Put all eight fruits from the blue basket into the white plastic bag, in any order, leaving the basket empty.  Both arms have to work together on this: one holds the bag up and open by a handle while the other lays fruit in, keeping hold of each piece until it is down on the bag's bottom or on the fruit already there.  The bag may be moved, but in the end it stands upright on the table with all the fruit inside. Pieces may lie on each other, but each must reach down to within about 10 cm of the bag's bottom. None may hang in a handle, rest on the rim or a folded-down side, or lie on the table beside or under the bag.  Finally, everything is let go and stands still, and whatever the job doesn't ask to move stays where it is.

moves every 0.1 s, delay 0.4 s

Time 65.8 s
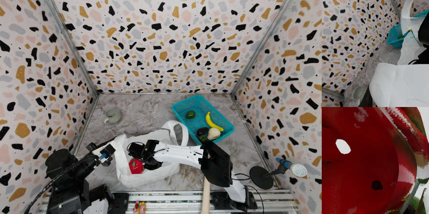C550 R497693312505598519530480593055 L460624314553517583562558448007

R491461499495489507500
R485449500494484511500
R480439503494480517500
R478430504494478521500
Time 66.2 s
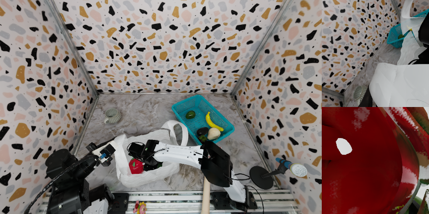C550 R497692311506598517529482594074 L460624315553517583563558448007

R479423506496478525500
R479419507498478527500
R482415505502480527500
R484409504504483528500
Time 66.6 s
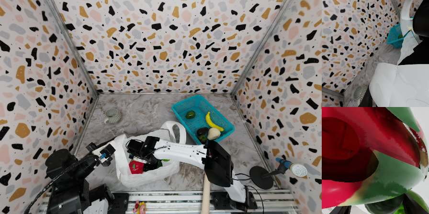C550 R495684308499600507513493599074 L460624315553517583563558448007

R487427504505488523500
R492425505507492523500
R496422507508495522500
R498411511511499524500
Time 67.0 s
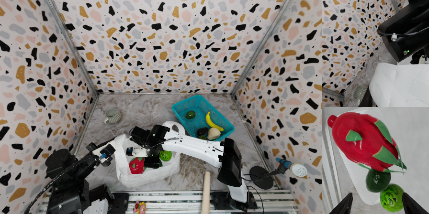C550 R491666308481598500496499600074 L460624315553517583563558448007

R497422512510500522500
R500420512511502523500
R503420517512506523500
R504412523513510526500
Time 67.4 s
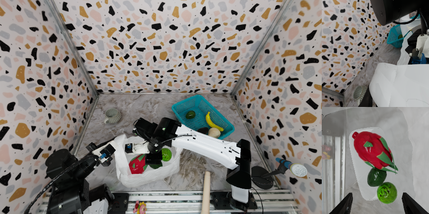C550 R491651308468595501490495599074 L460624315553517583563558448007

R503424522512509523500
R506424529512512525500
R507426536512515526500
R507425549513518529500
